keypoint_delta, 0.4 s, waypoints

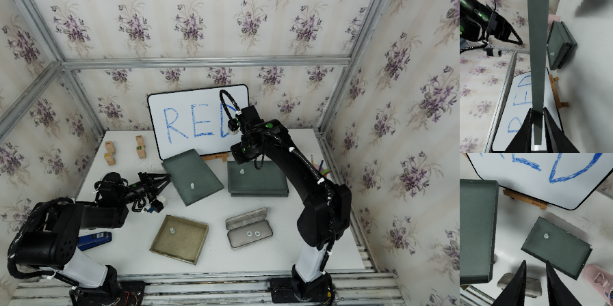R 39 637 530, -25 88 41, 86 0 52, 26. L -220 698 477, 85 7 53, 0 99 -14, 13. Camera 863, 0 76 65, 100 0 0

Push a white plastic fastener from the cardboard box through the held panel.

R500500500496499497504499502 L499486504502473502502499494
